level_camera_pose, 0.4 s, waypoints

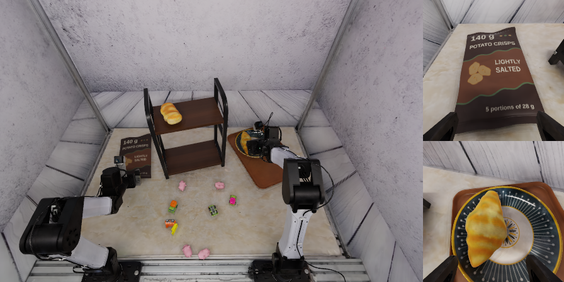R 216 782 672, -18 65 74, 97 0 24, 76. L -396 800 515, -12 48 87, 99 4 11, 87. Camera 886, -1 75 66, 100 1 0
R554696418482565574597500524076 L401700379488548587599504511087

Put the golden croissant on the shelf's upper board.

R548708431481564574598521507087
